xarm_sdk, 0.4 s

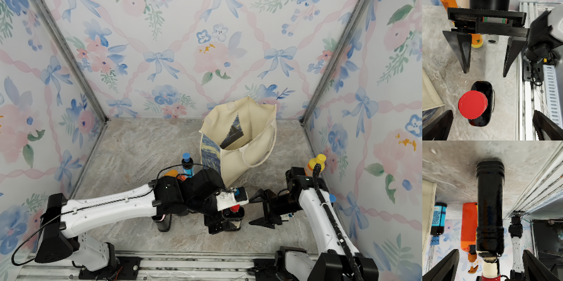R 152 -191 149, 0 77 -64, -100 1 1, 71. L 131 -110 209, 7 -69 -72, -100 -10 0, 92. Camera -112 -52 856, 64 1 -77, 1 -100 0
right.set_servo_cartesian([152.5, -190.6, 148.8, 179.3, 50.3, -91.2])
right.set_gripper_position(651)
left.set_servo_cartesian([130.7, -109.8, 208.5, 179.7, -43.8, -84.1])
left.set_gripper_position(848)

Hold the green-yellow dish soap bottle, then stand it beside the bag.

right.set_servo_cartesian([153.3, -152.3, 116.5, 179.0, 50.0, -91.4])
right.set_gripper_position(649)
left.set_servo_cartesian([130.9, -109.4, 208.2, 179.8, -43.7, -84.2])
left.set_gripper_position(850)
